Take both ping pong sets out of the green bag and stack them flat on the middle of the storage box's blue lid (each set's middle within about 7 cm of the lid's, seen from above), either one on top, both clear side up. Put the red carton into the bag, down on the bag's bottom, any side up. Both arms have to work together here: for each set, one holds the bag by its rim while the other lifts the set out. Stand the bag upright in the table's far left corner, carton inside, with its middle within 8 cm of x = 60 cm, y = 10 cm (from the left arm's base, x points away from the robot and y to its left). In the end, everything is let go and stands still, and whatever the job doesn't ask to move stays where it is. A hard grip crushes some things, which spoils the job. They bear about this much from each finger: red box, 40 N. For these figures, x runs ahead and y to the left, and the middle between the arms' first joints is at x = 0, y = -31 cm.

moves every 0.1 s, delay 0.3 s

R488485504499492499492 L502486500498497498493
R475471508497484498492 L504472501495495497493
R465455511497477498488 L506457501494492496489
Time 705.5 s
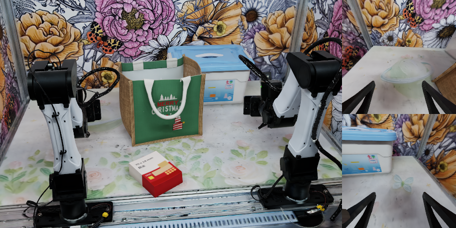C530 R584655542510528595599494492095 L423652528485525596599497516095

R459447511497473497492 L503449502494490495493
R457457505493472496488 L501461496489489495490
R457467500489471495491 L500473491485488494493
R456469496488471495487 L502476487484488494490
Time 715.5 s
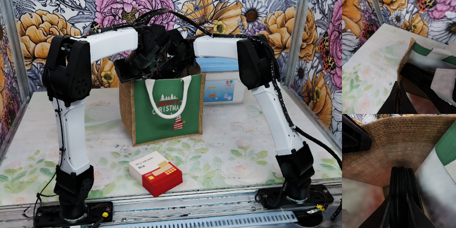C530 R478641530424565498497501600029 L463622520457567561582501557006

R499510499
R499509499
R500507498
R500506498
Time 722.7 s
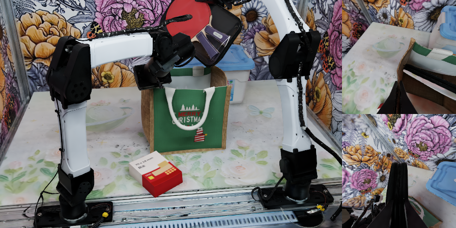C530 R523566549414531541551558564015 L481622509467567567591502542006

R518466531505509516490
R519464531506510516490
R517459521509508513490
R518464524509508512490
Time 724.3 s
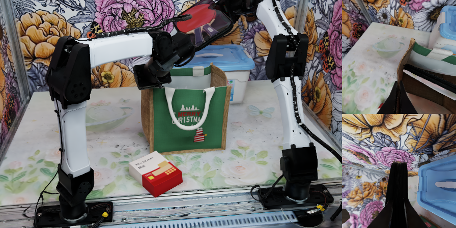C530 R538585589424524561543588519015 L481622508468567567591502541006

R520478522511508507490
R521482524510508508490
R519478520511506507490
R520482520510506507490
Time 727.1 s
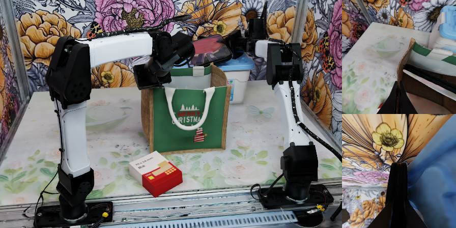C530 R551625612431518570524597499014 L481622508468567567591502541006

R514498503501507496490
R514498503501507496490
R514498503501506496490
R513498504501506496490
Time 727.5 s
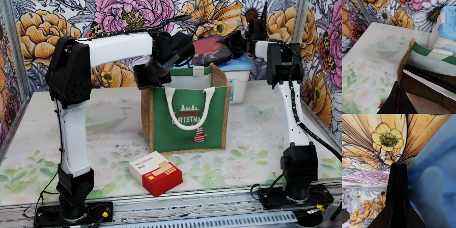C530 R551625612431518570524597500014 L481622508468567567591502541006

R512499504501505497490
R512500504500505498490
R511501504500504498490
R509501504500503499490
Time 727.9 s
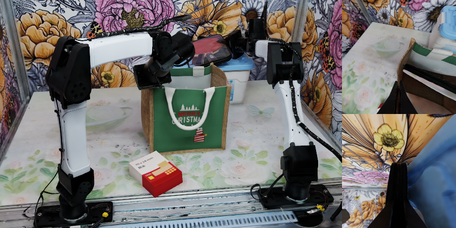C530 R551625612432518571526597500014 L481622508468567567591502542006

R509501504
R508501504
R507501504
R506501503
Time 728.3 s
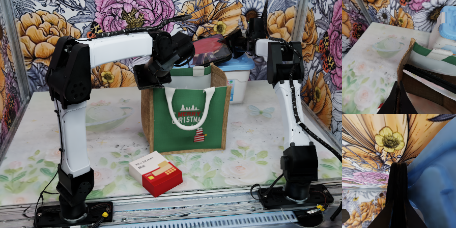C530 R552624612433519572527596499014 L481622508468567567591502542006

R503501502
hold
R498501501
R498501501
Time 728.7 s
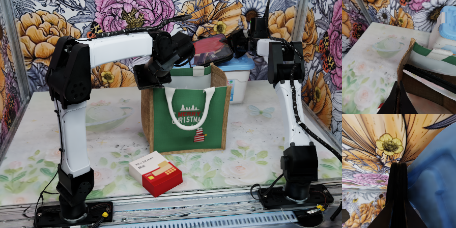C530 R554624613435520573527596499014 L481622508468567567591502542006

R498501501
R498501500
R497501500
R498502500
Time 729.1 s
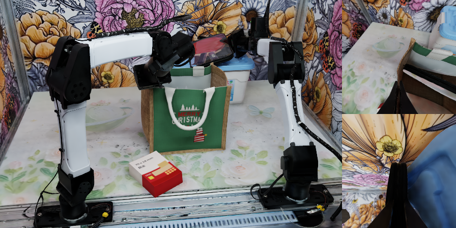C530 R555624613435520574528596498014 L481622508468567567591502542006

R497502500
R498502500501499497514
R498503500501499494510
R498504500501499491532
R492495497503496491523
R489497495503493489513
R487502494502492488500
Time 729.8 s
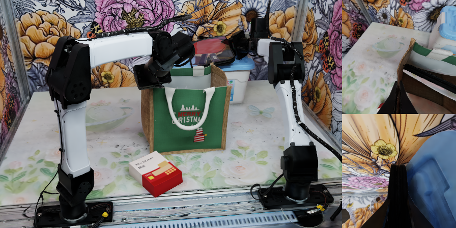C530 R557627614440525576532594495030 L481622508468567567591502542006

R487503493501491488500
R488503492501490489500
R494501492500490493500
R500499493500490498500
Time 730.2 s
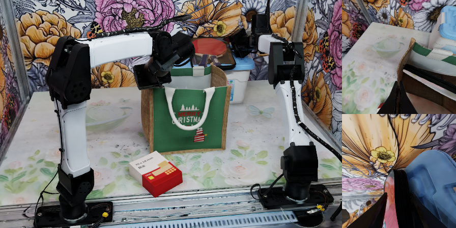C530 R561627615446532578546589495047 L481622508468567567591502542006

R507492493500490501500
R511486493500490503500
R496476482503485501500
R479467471507479497500
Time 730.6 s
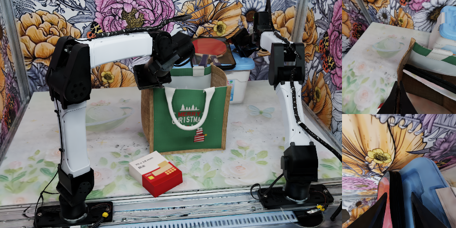C530 R566628615451538578556583495048 L481622508468567567591502542006

R461461460510474495500
R452453451512472493500
R454453458510476497500
R454450465512478500500
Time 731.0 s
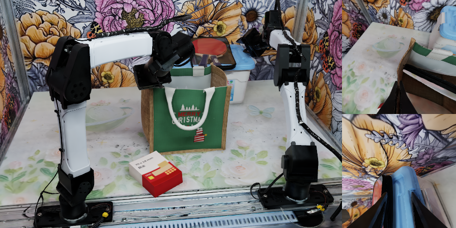C530 R575628614452542577561579496048 L481622508468567567591502542006

R448447463514476500500
R451450467513478502500
R454446473513480504500
R451441468516478503500
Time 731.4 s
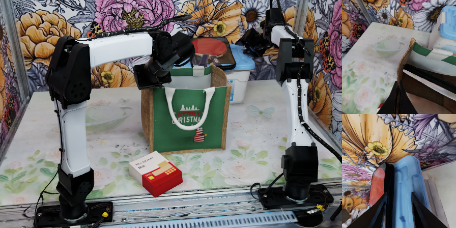C530 R572628606448547572570572503048 L481622508468567567591502542006

R455445470514480504500
R458446473513482505500
R457442474514482505500
R451444464515478503500
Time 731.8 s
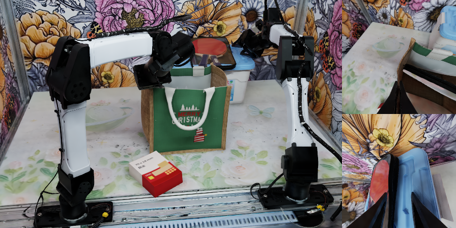C530 R569628602445549568573567510048 L481622508468567567591502542006

R452447465514479504500
R455447470513481506500
R452444466515479504500
R457449469513481505500
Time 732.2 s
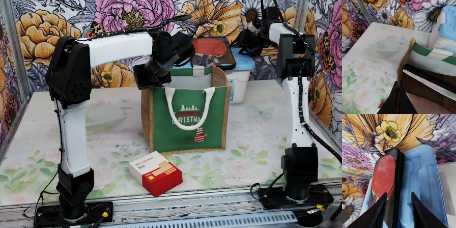C530 R566626598444549566575563517048 L481622508468567567591502542006

R453448465514479504500
R457448471513481506500
R452449462514479504500
R456451466513481505500
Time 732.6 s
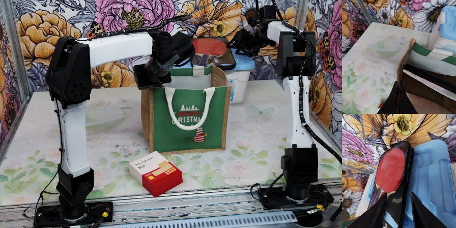C530 R562624593441550564577559524048 L481622508468567567591502542006

R450450457514478503500
R455449465514480505500
R454450462514479504500
R451451456515477503500
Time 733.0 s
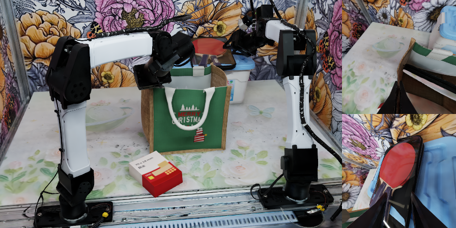C530 R557623589439551561578554532048 L481622508468567567591502542006

R455454460513479505500
R451453454514477504500
R458453463513480506500
R457455460513480505500
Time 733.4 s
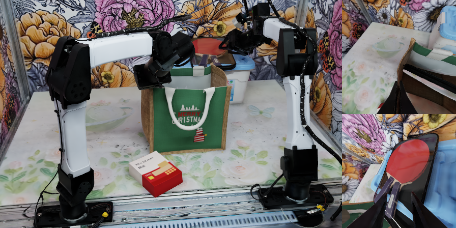C530 R552621583437552558577547542048 L481622508468567567591502542006

R453455454514478504500
R457457458512480505500
R454455453514478504500
R455455453515478503500
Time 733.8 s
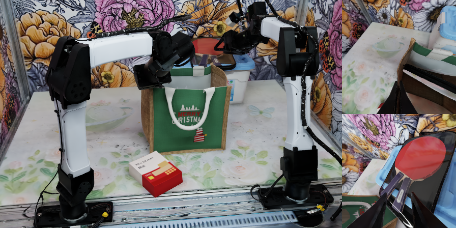C530 R547619577435552555576541551048 L481622508468567567591502542006

R452458446515477502500
R458459455513480504500
R458460453513479503500
R461461454513480503500
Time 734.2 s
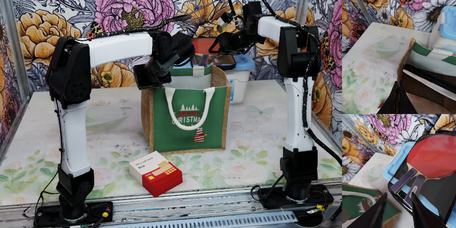C530 R540618569432554550571532562048 L481622508468567567591502542006

R457464446514478502500
R453464440515476501500
R461463451513480504500
R464463455512481505500
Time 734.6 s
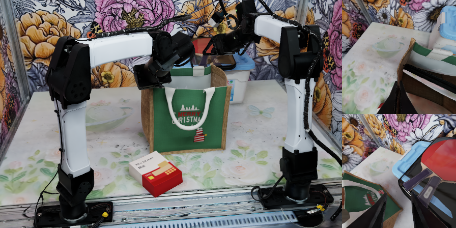C530 R534616560430555546565522572048 L481622508468567567591502542006

R465466453512481504500
R460469445512478502500
R457468441513477502500
R458468439513477502500
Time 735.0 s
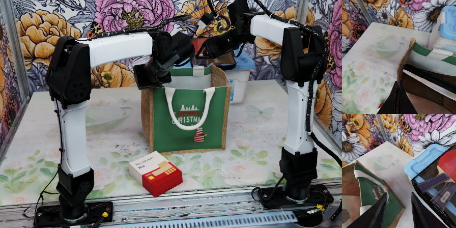C530 R527615551429557542557511581048 L481622508468567567591502542006

R461471440513477502500
R463473443512478503500
R463476443512478502500
R464479442512478502500
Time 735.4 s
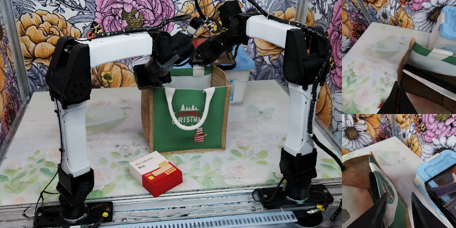C530 R519615539429561536545499590048 L481622508468567567591502542006

R466479444511479503500
R467490454508482503500
R469500465506485504500
R472500473504488505500
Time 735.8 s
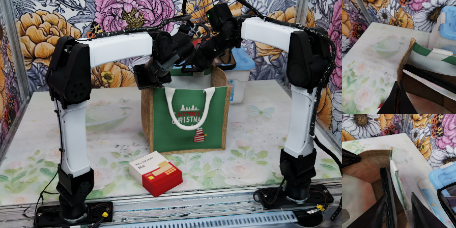C530 R512617528430565531529486595048 L481622508468567567591502542006

R472502481502491507500
R470500487502492510500
R470503489501492510500
R470502488500492510500
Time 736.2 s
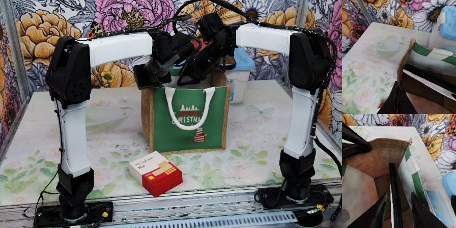C530 R509624521435570528520480596048 L481622508468567567591502542006

R470496487500492512500
R471490487500492513500
R471488486500492514500
R471488486500491514500
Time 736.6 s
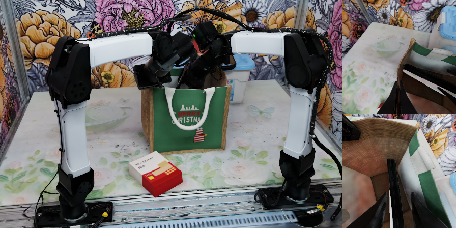C530 R507632522438573529519479596048 L481622508468567567591502542006

R472488484499491514500
R472488484499491513500
R472487484499491513500
R472487485499491513500
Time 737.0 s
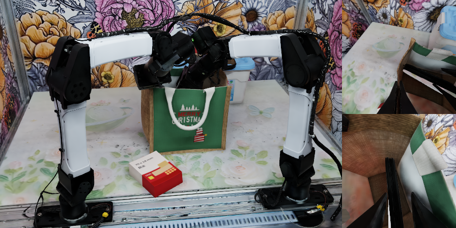C530 R506636523438572530520477595048 L481622508468567567591502542006

R473486485499492513500
R474483485499492513500
R475481486499492513500
R475480486499492513500
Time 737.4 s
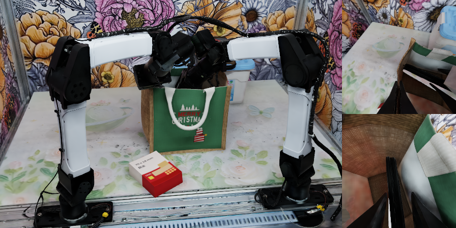C530 R505638523437572529519478596048 L481622508468567567591502542006

R475480486499492513500
R475480486499492513500
R477481486499493513500
R482484486498493511500
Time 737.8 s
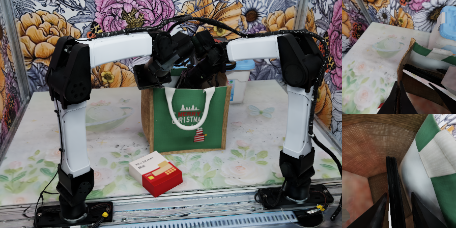C530 R505638523437572529519478596048 L481622508468567567591502542006

R488488488497494508500
R493490490498496506500
R496492492498497504500
R498494494499498503500
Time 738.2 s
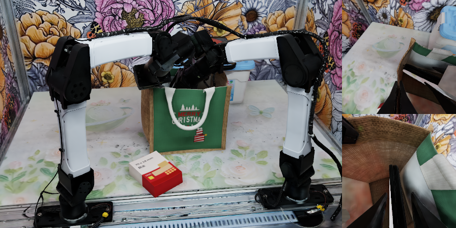C530 R500636522431567528517478596048 L481622508468567567591502542006

R500495496
R501495498
R502496499
R502498500
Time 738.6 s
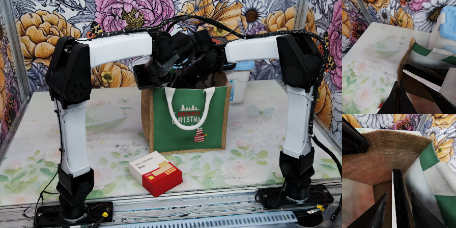C530 R499635520428565524515481597048 L481622508468567567591502542006

hold
R501502501
R501502501
R501502501
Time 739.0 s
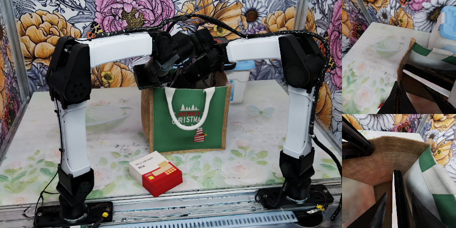C530 R499633519427564524515481597048 L481622508468567567591502542006

R501502501
R501502501
R501502501
R501502501
R501502501
R500504502
R499506503
R499510503
R499514503
R499517503
R498518504
R497517504
R496516505
